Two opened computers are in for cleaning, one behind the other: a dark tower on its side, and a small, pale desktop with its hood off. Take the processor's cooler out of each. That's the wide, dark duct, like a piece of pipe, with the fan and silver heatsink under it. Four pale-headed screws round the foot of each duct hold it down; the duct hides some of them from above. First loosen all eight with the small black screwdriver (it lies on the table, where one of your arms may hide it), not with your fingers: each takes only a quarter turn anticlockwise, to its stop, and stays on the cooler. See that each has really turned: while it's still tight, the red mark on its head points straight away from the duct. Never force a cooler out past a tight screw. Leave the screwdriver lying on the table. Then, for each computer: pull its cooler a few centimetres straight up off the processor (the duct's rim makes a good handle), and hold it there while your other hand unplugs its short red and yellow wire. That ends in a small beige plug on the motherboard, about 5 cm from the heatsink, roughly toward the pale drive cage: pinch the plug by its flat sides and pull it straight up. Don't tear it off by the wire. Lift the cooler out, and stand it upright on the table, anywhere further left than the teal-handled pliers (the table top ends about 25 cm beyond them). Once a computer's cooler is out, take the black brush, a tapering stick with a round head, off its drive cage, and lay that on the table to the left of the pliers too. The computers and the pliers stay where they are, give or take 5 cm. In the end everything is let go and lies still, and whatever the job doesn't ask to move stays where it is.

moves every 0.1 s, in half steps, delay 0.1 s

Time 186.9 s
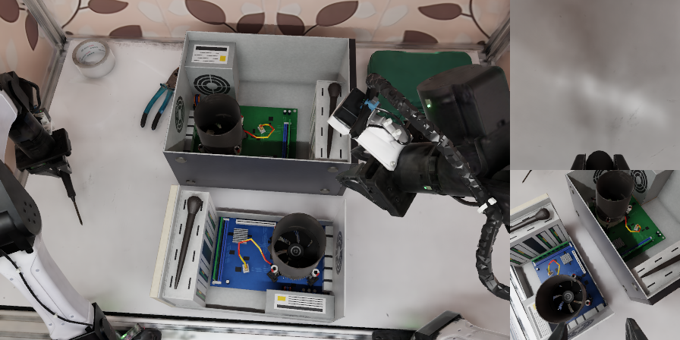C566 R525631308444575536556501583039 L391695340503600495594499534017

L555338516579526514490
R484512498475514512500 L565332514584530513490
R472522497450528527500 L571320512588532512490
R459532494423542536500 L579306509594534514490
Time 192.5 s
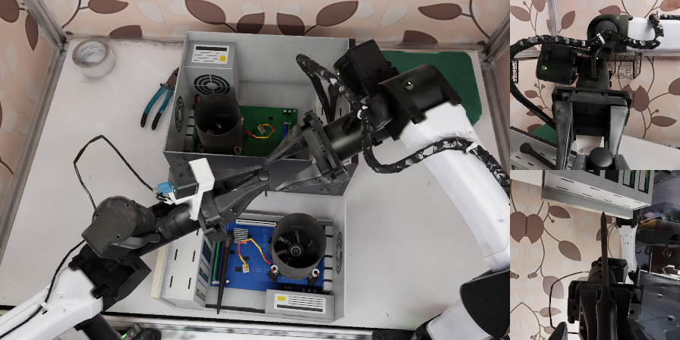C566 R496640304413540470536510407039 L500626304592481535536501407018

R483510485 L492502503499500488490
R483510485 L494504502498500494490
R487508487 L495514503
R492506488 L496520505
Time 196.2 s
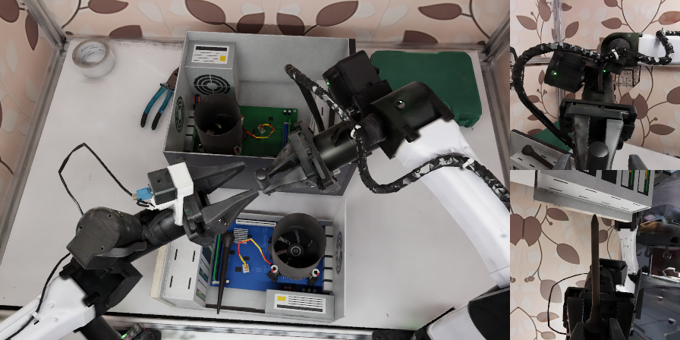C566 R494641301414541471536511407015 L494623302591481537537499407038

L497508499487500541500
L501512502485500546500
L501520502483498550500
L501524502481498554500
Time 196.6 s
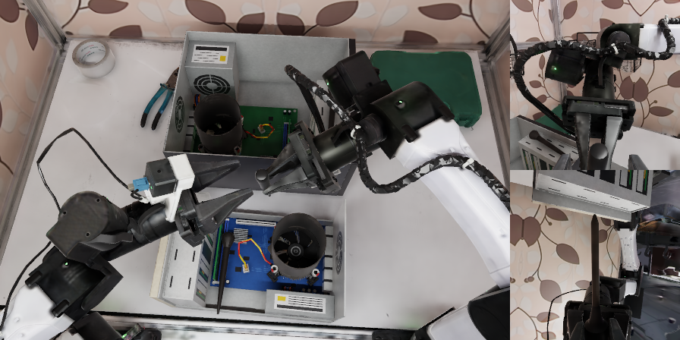C566 R494641301414541471536510407015 L494620302593498538538502407038

L503528501481498557500
L505534504478498561500
L504540502478496563500
L500538500477496566500
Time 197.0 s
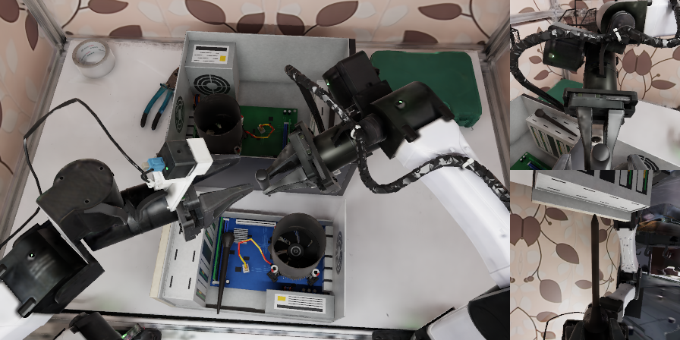C566 R494641301414541471536510407015 L495618302590522538538504408038

L496536498478496568500
L493534497480496567500
L491538497480496567500
L487540495483496560500
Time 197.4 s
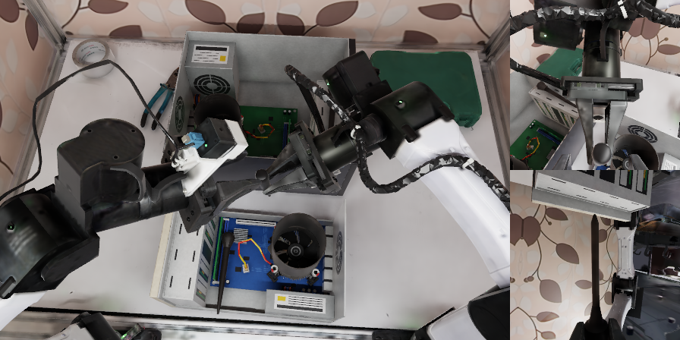C566 R494641301414541471536510407015 L497618303580549536538507408038

L484538494486496553500
L483534492488498542500
L486528493491498533500
L488522493494500523500
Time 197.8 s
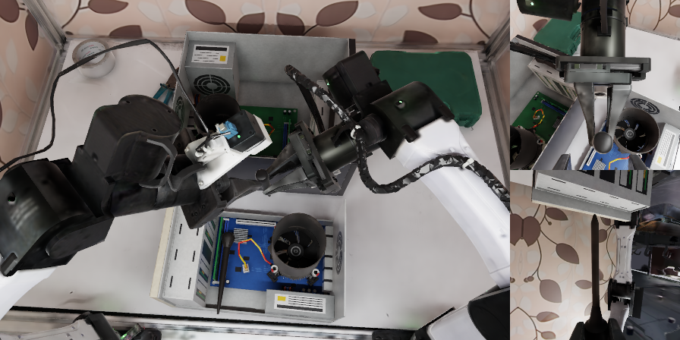C566 R494641301414541471536510407015 L496621303568565534538508408038

L494518495497500517500
L496510498500502510500
L502506499500502507500
L503502501
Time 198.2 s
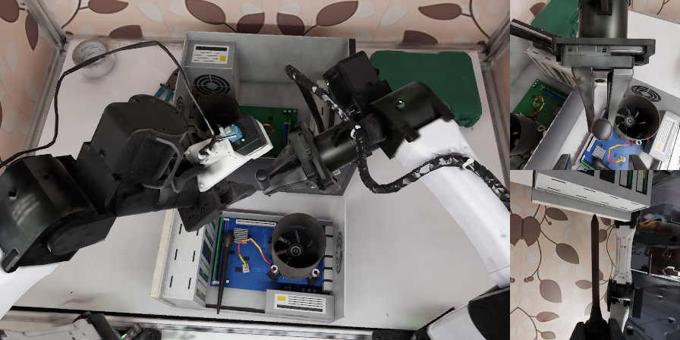C566 R494641301414541471536510407015 L494623302564569533538509408038

L504502502
hold
hold
hold
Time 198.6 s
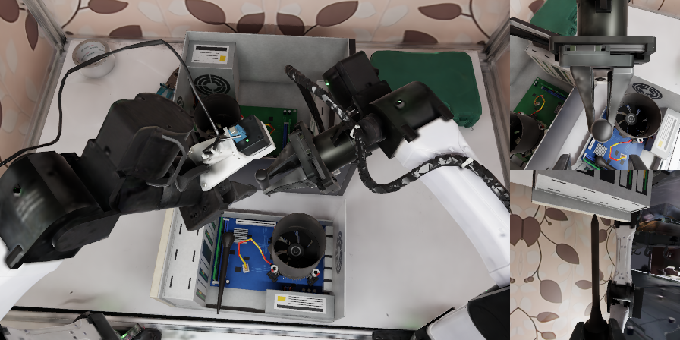C566 R494642301414541471536510407015 L495623302563571533537510408038

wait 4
L516512506
L527522511
L531526513
L530530516
L526526516502498499500
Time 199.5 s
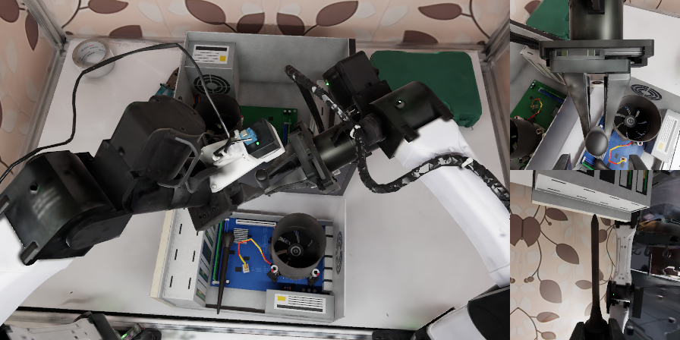C566 R494642301414541471536510407015 L498626303563571531535510407038

L525522515
L522520514
L518516512
L512518511
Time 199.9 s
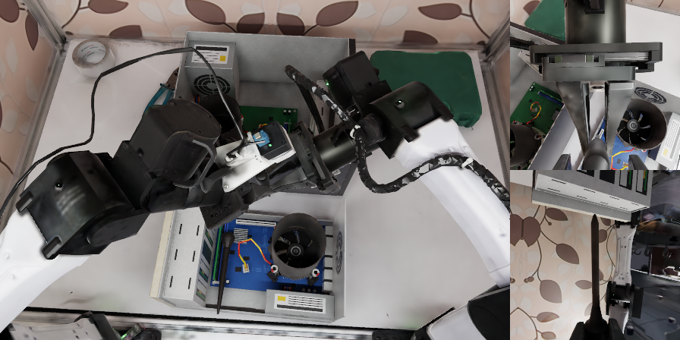C566 R494642301414541471536510407015 L501628304563571532535511407038

L510522510
L508526509
L507522507
L503510505
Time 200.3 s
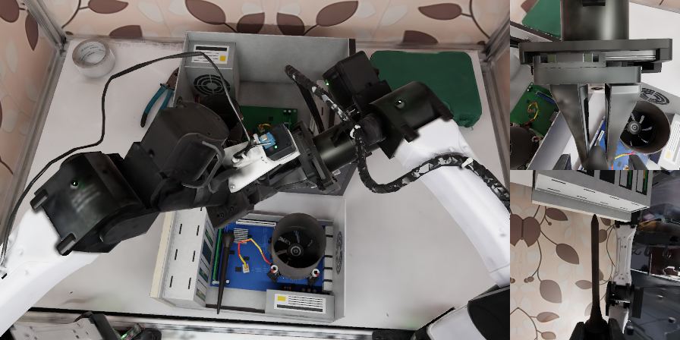C566 R494642301414541471536510407015 L502632305562572532535511407038

L502502503
hold
hold
hold
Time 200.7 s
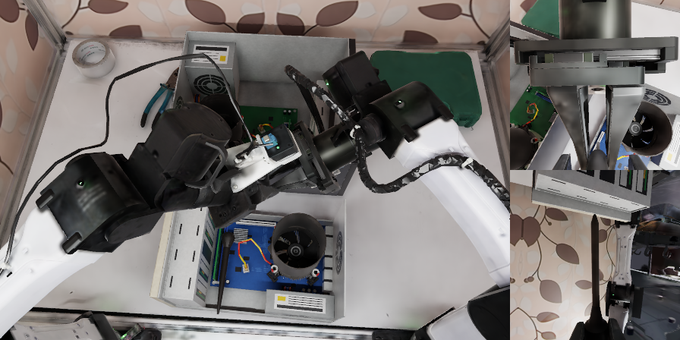C566 R494642301414541471536510407015 L502632305562571532535511407038

hold
L497496499
L497494499501500497462
L497494499502500499462
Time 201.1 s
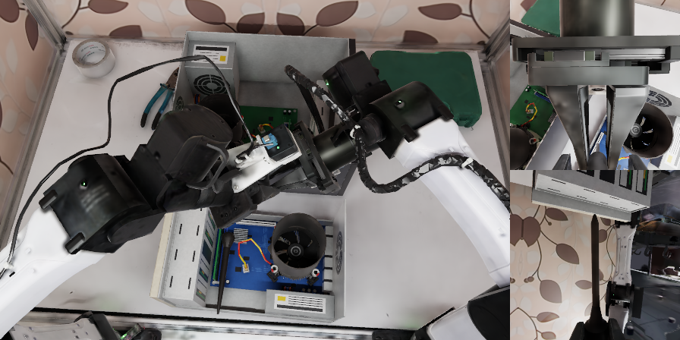C566 R494642301414541471536510407015 L502633306563571533536511407017

L498498501500500500483
L499498498500502500483
L500498500500500500483
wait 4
R500500500500500500515
R500500500500500500515
R500500500500500500513
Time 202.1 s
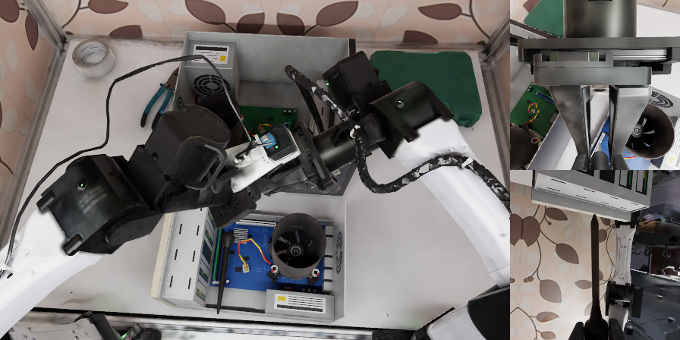C566 R494642301414541471536510407028 L502633306563571533536511407017

hold
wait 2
R511492509496500498500
R524484518493500497500
R544466528497500499500
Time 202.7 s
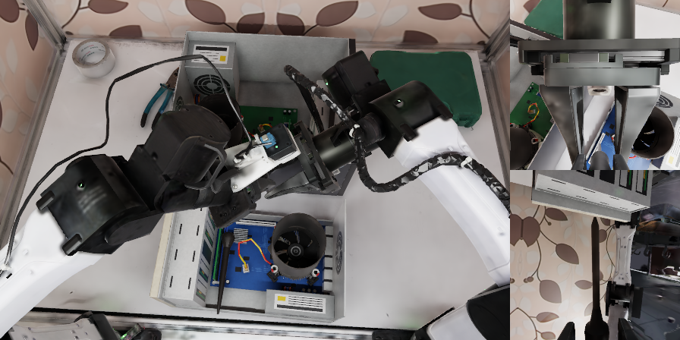C566 R494642303414541470536509407029 L502632306563570533536511408017

R562452528504500502500
R579456534536496507500 L501504497
R586468534564492509500 L501504497
R578486529592490500500
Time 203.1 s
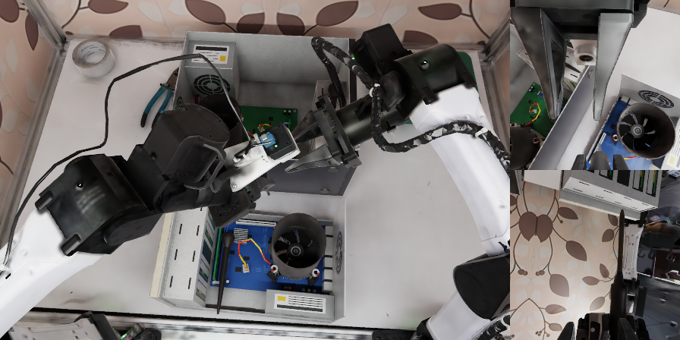C566 R505636312412541477533521408029 L502632306562571534537511408017

R572498531612490487500
R571492529627492474500 L526500468497512507490
R574484537634498467500 L552498438495522513490
R584480549635504457500 L575496415494530519490
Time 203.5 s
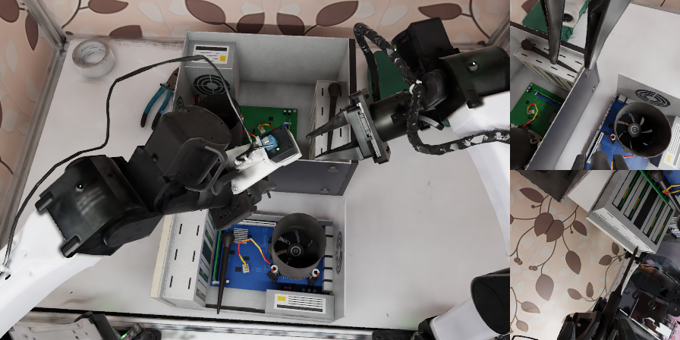C566 R515637316415553499539561431029 L506630301564571529530511405017

R593480562633510450500 L579506413492528524490
R612484562629510437500 L569518417491526530490
R626488554625512427500 L563520418494524533490
R644504537613506411500 L549522430494520531490
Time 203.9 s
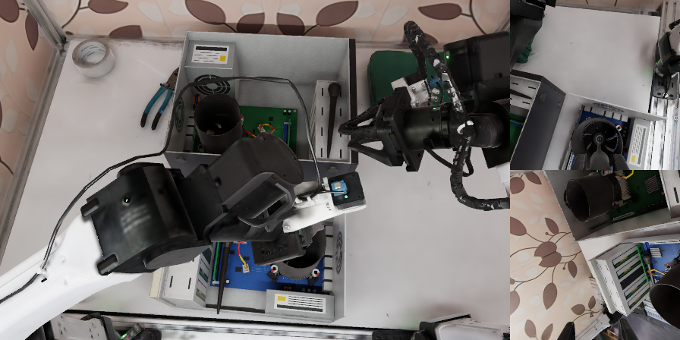C566 R531638323430562536554579471029 L521627285563577514510510401017

R656520522604500400500 L537526441496518529490
R657536507587490390500 L523546455497526528490
R656550495573486383500 L517560464496538527490
R635550488553480389500 L509584477497556524490
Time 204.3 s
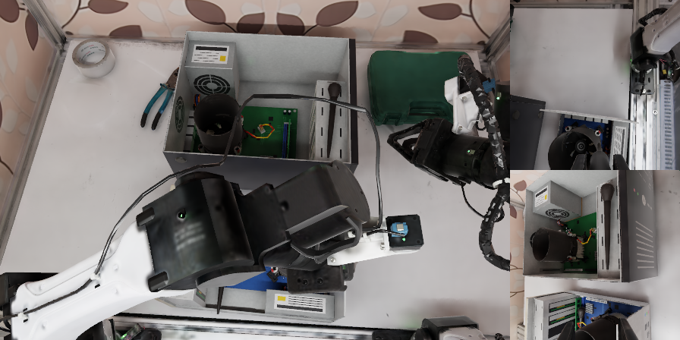C566 R555647323458567561585552500029 L528629276557582505496508400017

R616546486540478398500 L506594484498570518490
R590530490527480416500 L503600491497576514490
R572522492519484432500 L505598497498576508490
R548502499516490453500 L511588498498562501490
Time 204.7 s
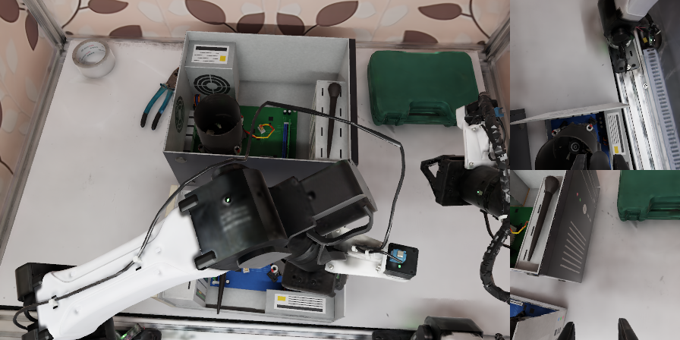C566 R569657319479573565598515515029 L527642274547587487465504406017

R532490505515494468500 L511590502497546499490
R523484509514498481500 L511578505497530499490
R520482508513502487500 L511558509499518496490
R517482508512504489500 L512528507500510493490
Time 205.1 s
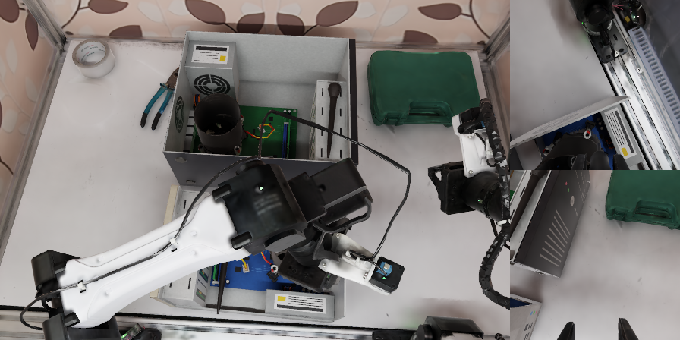C566 R572658319483574565598505519029 L528655274542588478450502414017

R514482507510504490500 L507514503501508494490
R512484507510504493500 L503502501499506496490
R508490504507502495500
R505494504 L497502499
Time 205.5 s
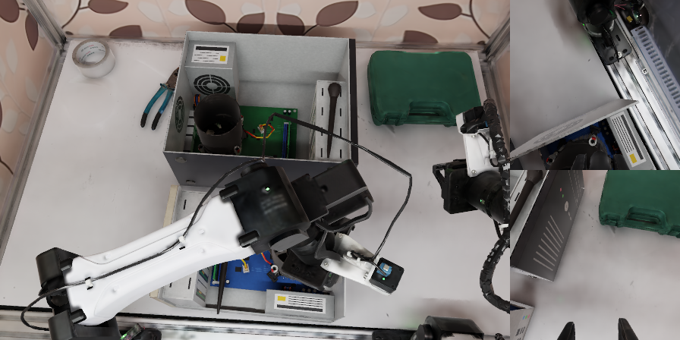C566 R574655320487571569598501518029 L529656274543587477448503415017

L496502501
L496504501
L497504499
L496504498
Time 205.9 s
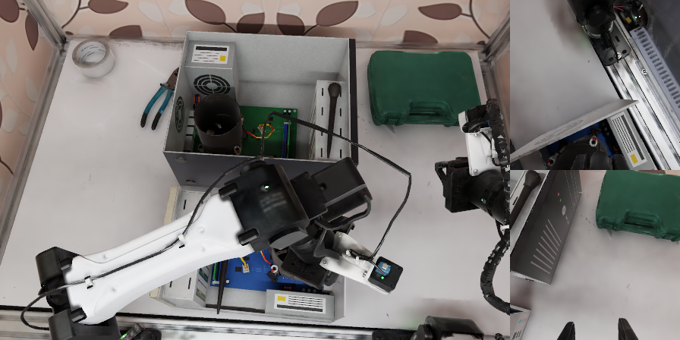C566 R574655320487571570598500518029 L529656275543587476447503415017

hold
hold
hold
hold
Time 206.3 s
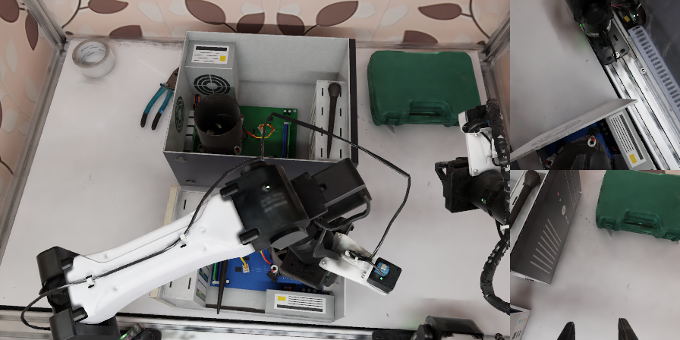C566 R574655320487571570598500518029 L529657274543587476447503416017

hold
L500504507
L500510514
L502514521
L504518524
L506514515
L506514508
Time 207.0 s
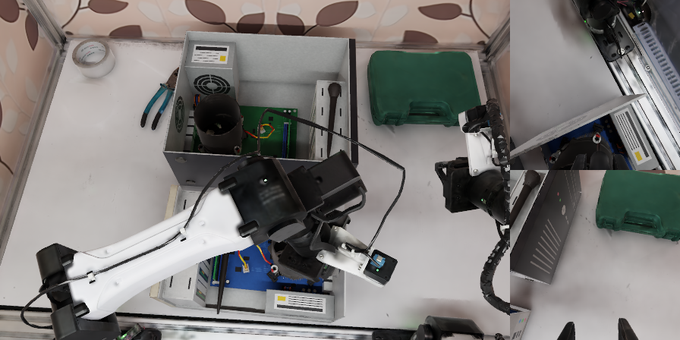C566 R574655320487571570598500518029 L528658278544587477447504415017

L505514504
L506512501
L504512502
L504512502
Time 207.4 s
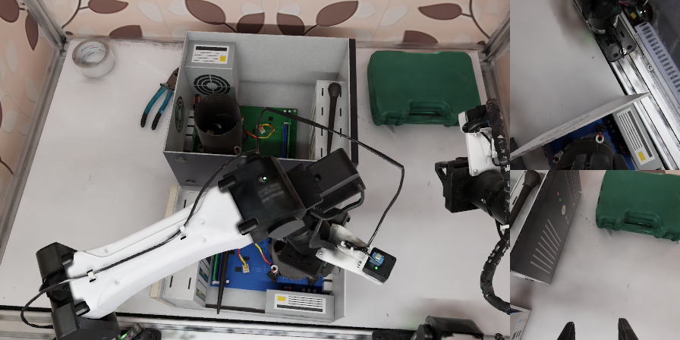C566 R574655320487571570598500518029 L529658278544587476447504416017

L504512502
L504512502
L504512502
L504510502
L503506501
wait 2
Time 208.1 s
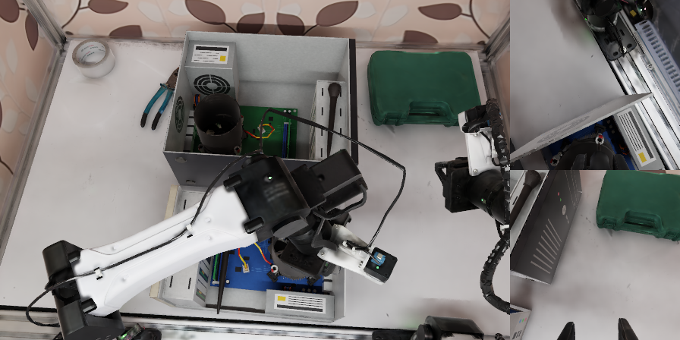C566 R574655320487571570598500518029 L529660278543587476447503415017

hold
L500502500
L502506499
L501510497501500497490
L499514498
L498512497
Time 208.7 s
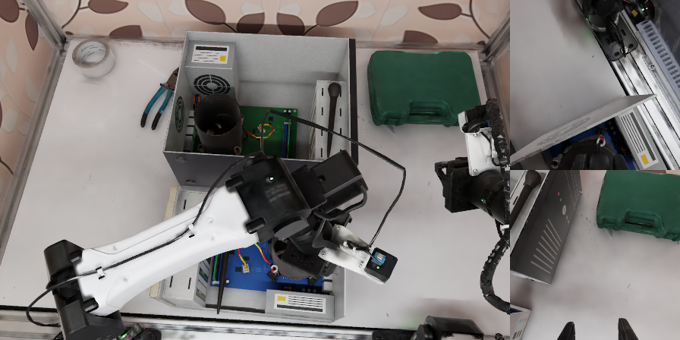C566 R574655320487571570598500518029 L529663278542587475447502415017

L499500498
L499498498
L498498497
L495500496
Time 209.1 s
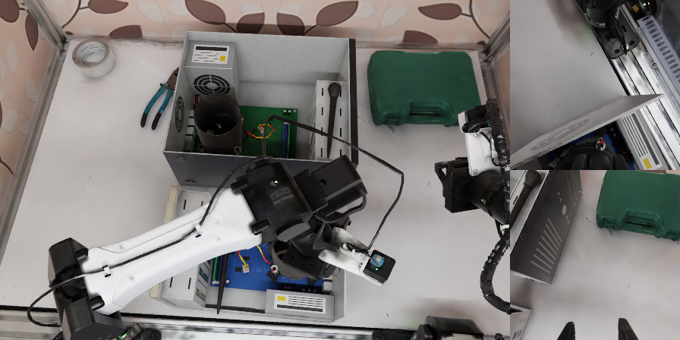C566 R574655320487571569598500518029 L530665278542587475446502416017

L492502496
L492502496
L495502496
L495502496
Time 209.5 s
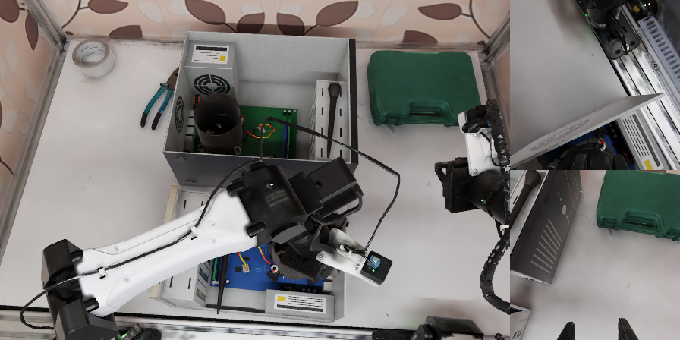C566 R574655320487571569598500518029 L529665278544587476447503416017

L495502496
L495502496
L495500496
L496502498
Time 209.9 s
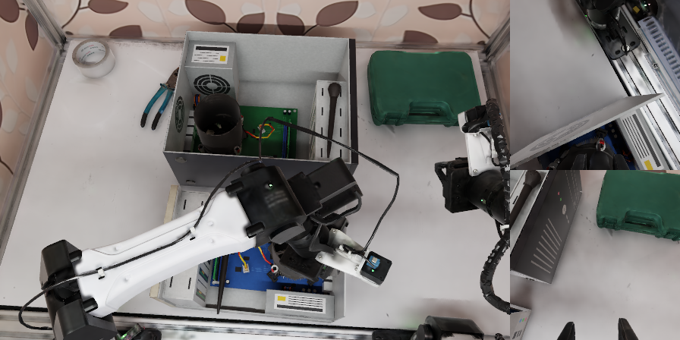C566 R574655320487571569598500518029 L529665278544586476447504416017

L496502498
L496502498
hold
hold
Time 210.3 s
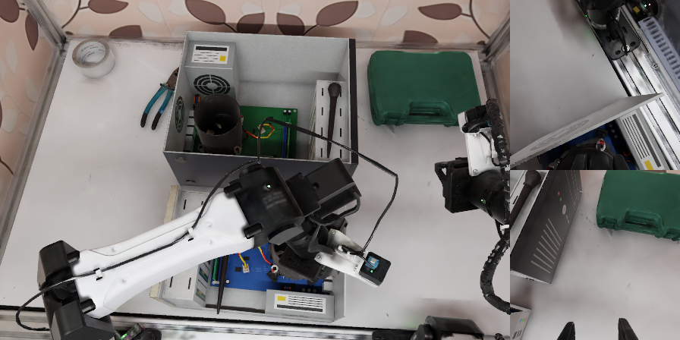C566 R574655320487571569598500518029 L529665278545586476447504416017

hold
L497506499
L497510499
L497510499
L499508498
L499510498
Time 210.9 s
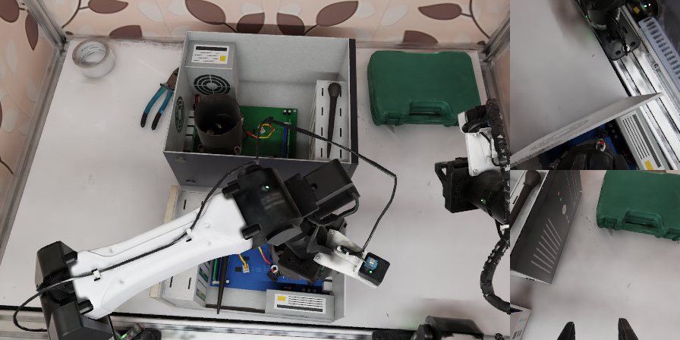C566 R574655320487571569598500518029 L529665278545586476447505416017

L499508498
L498508501
L498508501
L498508501
L497508499
L498508501
L498508501
L497508499
L497508499
L497508499
L498508504498474501490
L497510509499450498490
L496510515501428497490
L500508517503418498490
